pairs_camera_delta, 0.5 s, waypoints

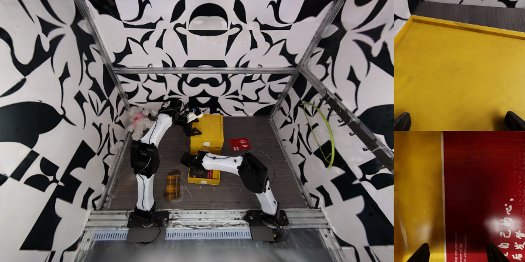R 10 256 906, 1 43 90, 100 8 -5, 53. L 7 -26 868, 80 26 54, 16 77 -61, 90. Camera 894, 2 -63 -78

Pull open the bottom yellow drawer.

R: position x=-5 y=+16 z=+2 rotation rx=-1.6 ry=-0.6 rz=-1.0 grip=+1 | L: position x=-1 y=+5 z=+12 rotation rx=-1.0 ry=-1.2 rz=+0.3 grip=+1
